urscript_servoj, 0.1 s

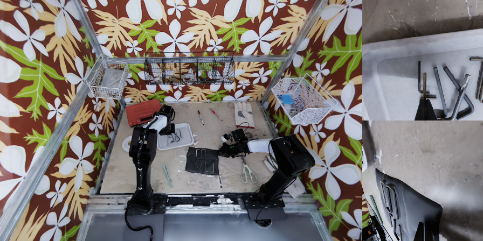R joints 14 99 39 -7 -40 32, 276 -120 17, 13 68 -72, -11 -71 -69, 0. L joints -16 120 88 -45 -2 -18, 429 193 44, 21 -1 -98, 2 -100 1, 2. Camera -118 114 892, 61 -1 -79, -5 -100 -2
servoj([0.2488, 1.7321, 0.6838, -0.1164, -0.7003, 0.5602]) # right
rq_move(255) # right
servoj([-0.2711, 2.0952, 1.5406, -0.7929, -0.0420, -0.3074]) # left
rq_move(250) # left

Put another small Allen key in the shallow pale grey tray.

servoj([0.2531, 1.7806, 0.6796, -0.1324, -0.6462, 0.5513]) # right
servoj([-0.2717, 2.0811, 1.5368, -0.7866, -0.0498, -0.3102]) # left
rq_move(255) # left
